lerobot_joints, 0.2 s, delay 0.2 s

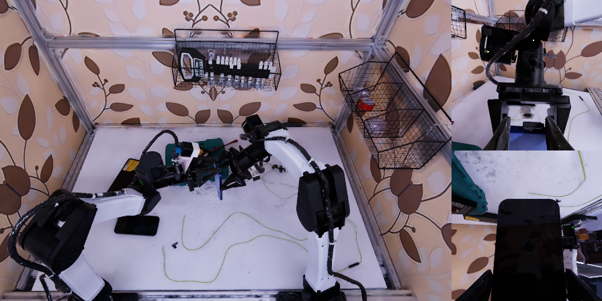R joints 21 115 100 -68 -50 100, 332 -36 189, -21 75 -63, -97 -26 1, 71. L joints -29 96 46 50 43 -4, 330 -17 255, 28 -96 1, -96 -28 4, 34. Camera -145 -45 895, 64 -1 -77, -1 -100 1
{"right_j1.pos": 21.0, "right_j2.pos": 115.1, "right_j3.pos": 99.8, "right_j4.pos": -67.5, "right_j5.pos": -50.4, "right_j6.pos": 100.3, "right_grip.pos": 76, "left_j1.pos": -29.1, "left_j2.pos": 95.9, "left_j3.pos": 46.3, "left_j4.pos": 50.3, "left_j5.pos": 43.0, "left_j6.pos": -3.6, "left_grip.pos": 36}

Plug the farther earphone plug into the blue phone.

{"right_j1.pos": 20.9, "right_j2.pos": 115.0, "right_j3.pos": 99.3, "right_j4.pos": -66.9, "right_j5.pos": -50.3, "right_j6.pos": 99.8, "right_grip.pos": 54, "left_j1.pos": -29.2, "left_j2.pos": 95.9, "left_j3.pos": 46.2, "left_j4.pos": 52.5, "left_j5.pos": 43.4, "left_j6.pos": -4.1, "left_grip.pos": 36}
